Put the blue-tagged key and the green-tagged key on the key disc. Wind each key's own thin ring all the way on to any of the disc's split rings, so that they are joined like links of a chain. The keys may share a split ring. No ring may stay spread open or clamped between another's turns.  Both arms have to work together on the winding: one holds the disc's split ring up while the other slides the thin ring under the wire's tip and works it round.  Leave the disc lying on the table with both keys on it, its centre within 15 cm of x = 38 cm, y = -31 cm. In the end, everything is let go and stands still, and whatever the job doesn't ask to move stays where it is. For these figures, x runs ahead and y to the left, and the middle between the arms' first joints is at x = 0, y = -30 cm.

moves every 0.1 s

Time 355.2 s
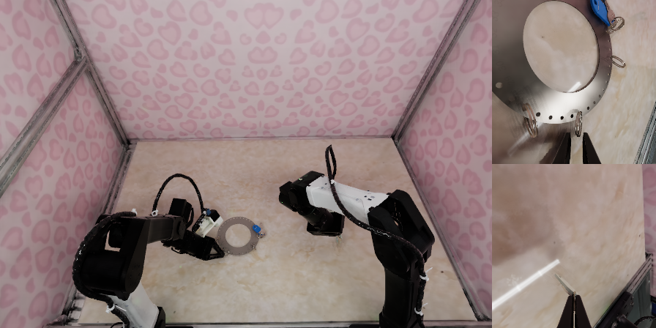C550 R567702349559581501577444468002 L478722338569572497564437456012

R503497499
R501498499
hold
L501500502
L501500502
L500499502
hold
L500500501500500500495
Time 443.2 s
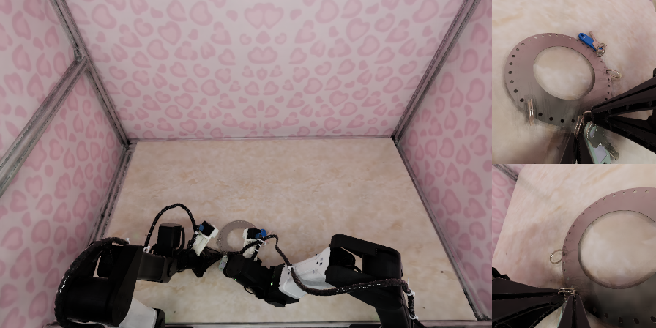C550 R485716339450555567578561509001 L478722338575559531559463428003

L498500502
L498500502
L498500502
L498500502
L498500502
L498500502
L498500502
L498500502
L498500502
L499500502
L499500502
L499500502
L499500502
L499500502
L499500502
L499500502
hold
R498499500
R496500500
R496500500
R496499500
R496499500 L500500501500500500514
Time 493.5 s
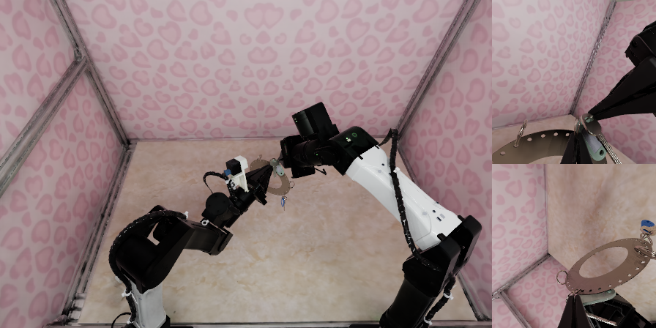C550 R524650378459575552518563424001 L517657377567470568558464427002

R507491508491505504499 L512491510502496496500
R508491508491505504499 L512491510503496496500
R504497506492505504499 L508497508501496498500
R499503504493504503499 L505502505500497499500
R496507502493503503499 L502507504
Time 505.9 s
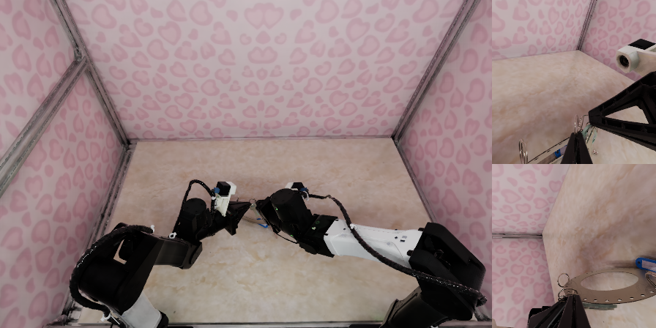C550 R508685365450549571547585475001 L500690365580520557560470426002

R487526483498493493499 L489542475483505510499
R489529482496493493499 L490544474482504510499
R489531481495492492499 L490546474481504510499
R489533480495492492499 L490548474480504510499
R489534479495492492499 L490549473479504509499
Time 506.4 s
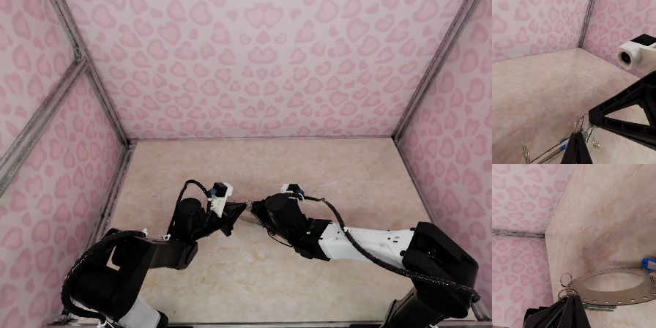C550 R505685364450546574548585479001 L497690364579521557561474425002

R489535478494492491499 L491551471478505509499
R489537477493491491499 L491552470477505510499
R490538478493491491499 L491553470476504510499
R491537478492491491499 L493553471476504509499
R493538479491491491499 L494553472476504508499
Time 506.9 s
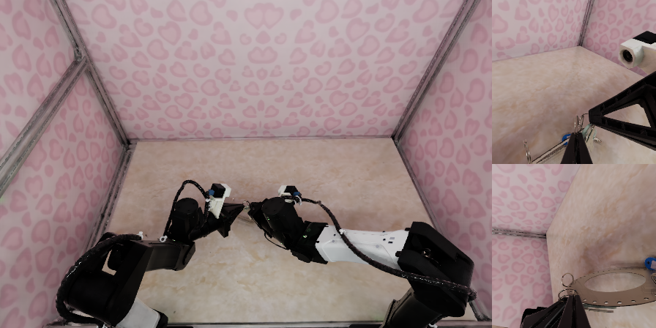C550 R503685363451544575549585482001 L496690363579523556561476424002

R494537479491491491499 L495553472476504508499
R494537480491491491499 L496552472476504508499
R494537480491491491499 L496552472476503508499
R494537480490491491499 L496553473476503508499
R495537480490491492499 L496552474476503508499
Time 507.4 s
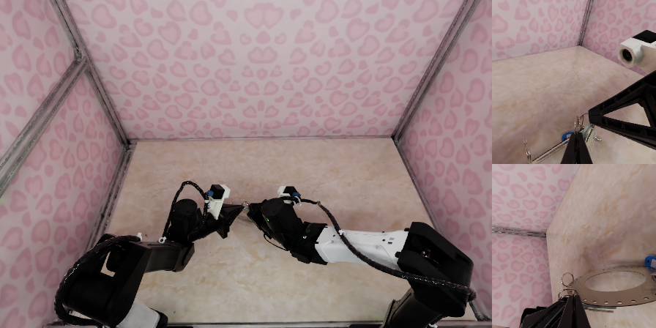C550 R503685362451544575549585482001 L495690362579523557561476424002

R496537482490491492499 L497551476476503508499
R496537483491492492499 L498550477476503508499
R496537483491492492499 L498550477476504508499
R497536483491492492499 L498550477476503508499
R497532485492493493499 L498544480479503507499
R498527487493494494499 L498538483482502506499
R498523489494495495499 L498531486485502505499
R498518491495496496499 L498525489488501504499
R499514494497497497499 L499519492491501503499
R500510495498497497499 L499513495494501503499
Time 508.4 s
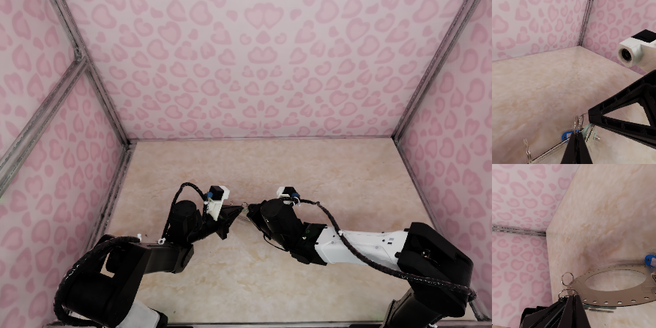C550 R502685362450544575549585482001 L495690362579522557561476424002

R500510495497497497499 L499513495493501503499
R500511495497497497499 L499514495493501503499
R500511495497497497499 L499514495493501502499
R499511495497497497499 L499514495493500502499
R499511495497497497499 L499514495492500502499
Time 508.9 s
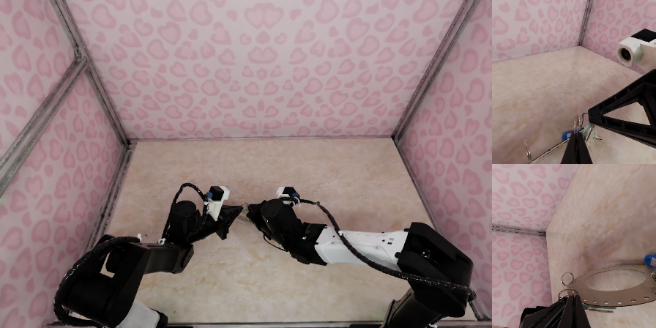C550 R502685362450544574550585483001 L494690361579522557561477424002

R499511495497497497499 L499514495492501502499
R499510495497497497499 L499513496492501502499
R499510495497497497499 L499513496492500502499
R500510495497497497499 L499513496493500502499
R500510495497497498499 L499513496493500502499
R498507496498498499499 L499509498495500502499
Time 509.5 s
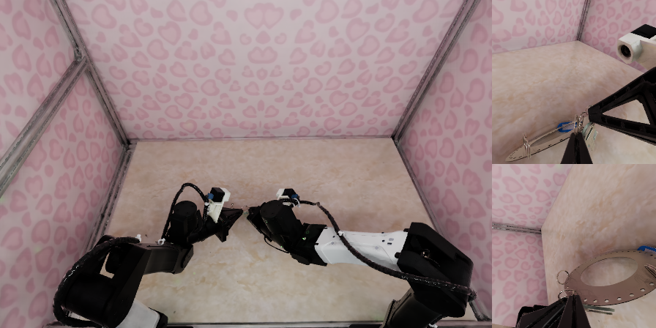C550 R503688360450548572553583481001 L495693360580526554560474424002

R497502498 L499504500
R497498500 L498500503
R498495502 L499497504
R498494502 L499496504
R497494502 L499496504
R497495502 L499496504
R498495502 L499496504
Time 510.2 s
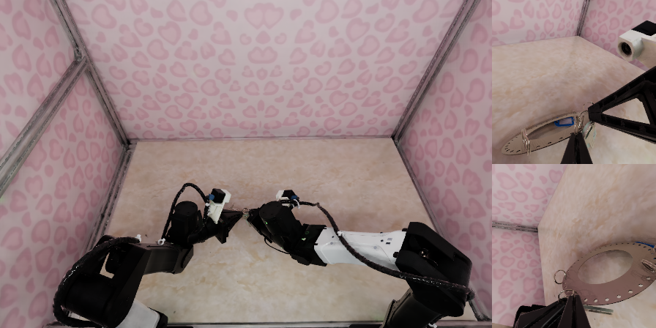C550 R503689360450549571554582480001 L495694359580528553560472425002

R498495502 L499496504
R498495502 L499497503
R498495501 L499497503
R498496501 L499498503
R499496501 L499498502
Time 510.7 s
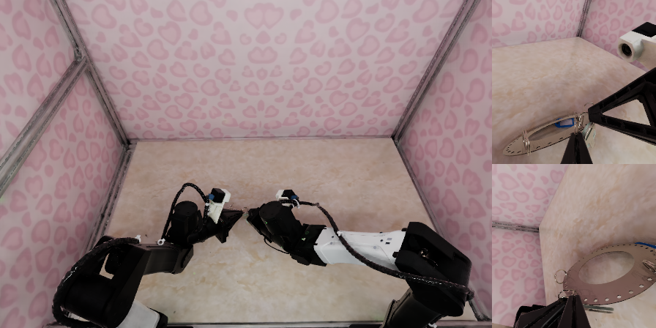C550 R502689360450549572553583481001 L494694359580528554560473425002

R499496501 L499498502
R499497501
R499497501
R499497501
R499498501
R499497500
R496500496500498499499 L497503496497500500499
R493503492500497497499 L494507490495500500499
R491506488499495495499 L492511485492501501499
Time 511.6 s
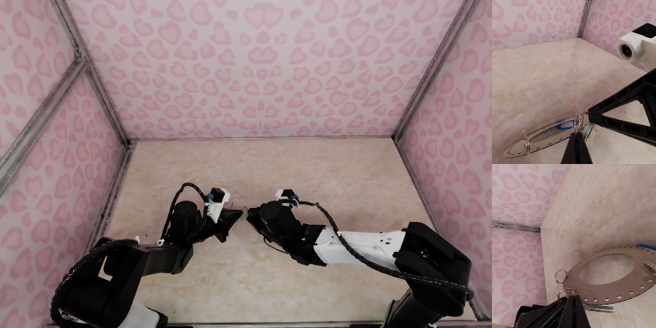C550 R502688360449548572553583482001 L494693359579528555561473425002

R489509484498494493499 L491515480489502501499
R488514481497493491499 L490520476487503501499
R489517479496493489499 L490524474485503501499
R490521479498493489499 L490528474486504502499
R491523481500494489499 L491529475487504504499
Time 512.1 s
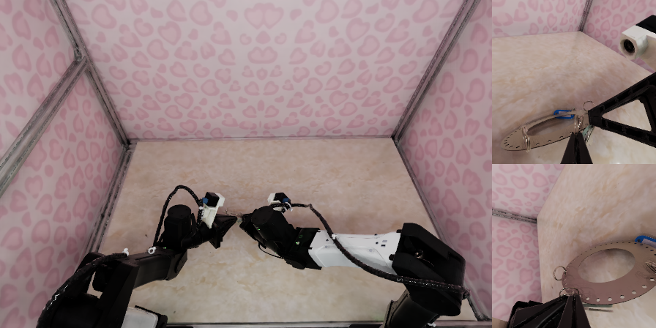C550 R497690355448551569559580485001 L490695355579533553561469428002

R492524482501494489499 L491531475488505505499
R492524483502494490499 L491531475489505505499
R492522483503494491499 L491529476490505505499
R492521483504494491499 L491529476490505505499
R494523485504494492499 L492530477490505505499
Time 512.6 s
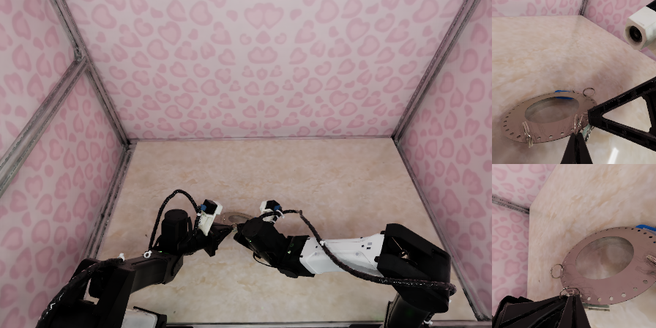C550 R493696351449553568567574492001 L486701350578540548562468428002

R495525486504494492499 L492531478490505505499
R495526487503494493499 L493532479489505505499
R496527487503495492499 L493533480489505504499
R497528487503495492499 L494535479489505504499
R497528486503495492499 L494535478489505503499
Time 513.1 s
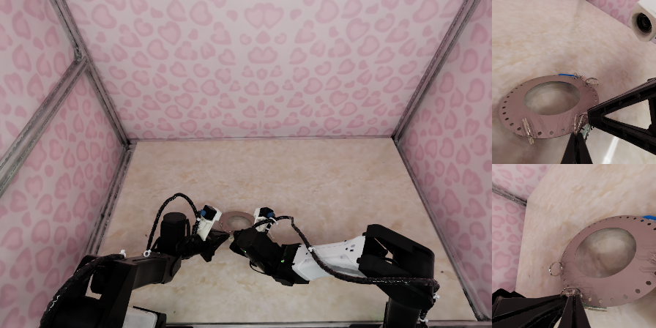C550 R490703348449553568571570499001 L484708347576547545562469428002

R497527488503495492499 L495534480490504503499
R498525490503495493499 L495531482490504503499
R499522492502496494499 L496527484491504502499
R500515493502497496499 L497521485493503501499
R501514494501498496499 L498519486493503500499
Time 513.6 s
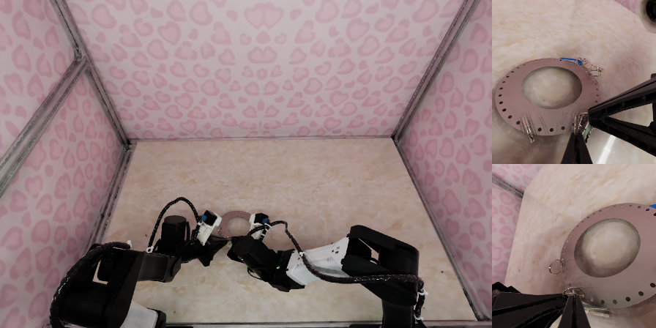C550 R488708347449552568574567504001 L482714346575552542562469427002

R502516493501498495499 L498520485492503500499
R502519493501498495499 L497522485491503500499
R501518493501497495499 L497522485491503501499
R501516493501497496499 L498521485492503500499
R502512494501498496499 L499517486493502500499
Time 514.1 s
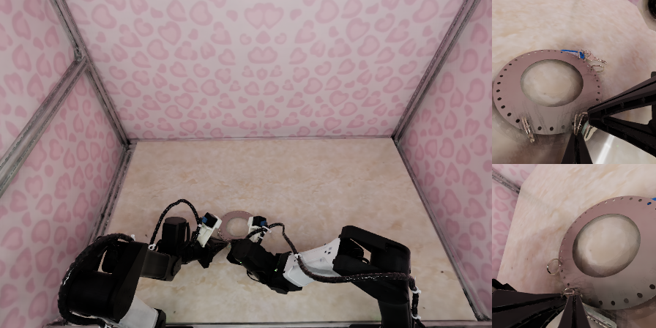C550 R488712347449553568576565506001 L481718345574554540561469427002

R503510494501499497499 L499514486493502499499
R503507494 L499512486493502499499
R503507494 L499512486493502499499
R503507494 L500512486492502499499
R503508494 L500512486492501499499
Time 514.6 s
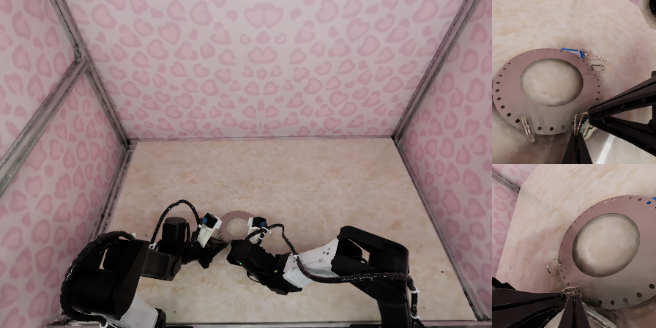C550 R488713346450553568577564507001 L481719345575554539561469427002

R503507495 L499511486493501499499
R502506497 L499510488494501499499
R502503499 L500507492495501499499
L501504495497501500499
L501501497
